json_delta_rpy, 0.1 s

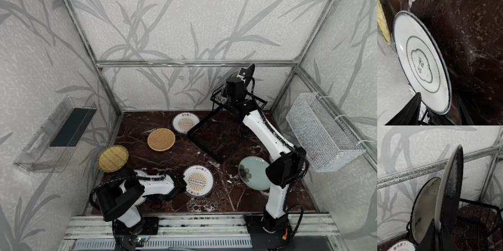R 544 -176 384, 93 -30 -22, -34 -93 -14, 7. L 134 276 33, 21 67 -71, -24 -67 -70, 51. Camera -120 65 883, 64 0 -77, -1 -100 0

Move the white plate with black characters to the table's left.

{"right": {"position": {"x": -0.4, "y": 0.6, "z": 0.2}, "grip": 0.01}, "left": {"position": {"x": 2.0, "y": 4.8, "z": 0.2}, "grip": 0.53}}
